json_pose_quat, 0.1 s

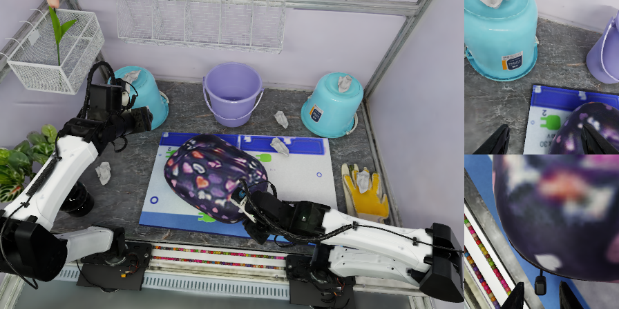R 101 -81 105, 29 44 -85, 83 -56 -1, 33. L 344 267 233, 74 -7 -67, 10 -97 21, 65. Camera -154 -32 865, 53 2 -85, 7 -100 2
{"right": {"position": [0.101, -0.081, 0.105], "rotation": [0.133, -0.850, -0.449, -0.239], "gripper": 0.033}, "left": {"position": [0.344, 0.267, 0.233], "rotation": [0.076, 0.911, 0.090, 0.396], "gripper": 0.065}}

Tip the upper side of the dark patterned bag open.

{"right": {"position": [0.100, -0.083, 0.124], "rotation": [0.138, -0.855, -0.437, -0.243], "gripper": 0.034}, "left": {"position": [0.366, 0.277, 0.243], "rotation": [0.059, 0.917, 0.074, 0.389], "gripper": 0.064}}
